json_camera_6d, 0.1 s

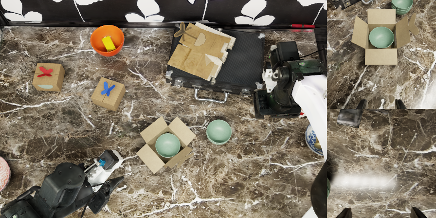R 288 11 889, 3 34 94, 100 -5 -1, 61. L -118 161 788, 58 -20 79, 66 68 -32, 30. Camera 939, -2 -40 -92
{"right": {"position": [0.288, 0.011, 0.889], "rotation": [-0.039, -0.940, 0.340, 0.999, -0.047, -0.014], "gripper": 0.061}, "left": {"position": [-0.118, 0.161, 0.788], "rotation": [0.475, -0.702, -0.530, 0.658, 0.684, -0.316], "gripper": 0.030}}

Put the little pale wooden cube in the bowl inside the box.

{"right": {"position": [0.328, -0.003, 0.890], "rotation": [0.046, -0.961, 0.273, 0.998, 0.033, -0.052], "gripper": 0.056}, "left": {"position": [-0.118, 0.161, 0.788], "rotation": [0.475, -0.702, -0.530, 0.658, 0.684, -0.316], "gripper": 0.030}}
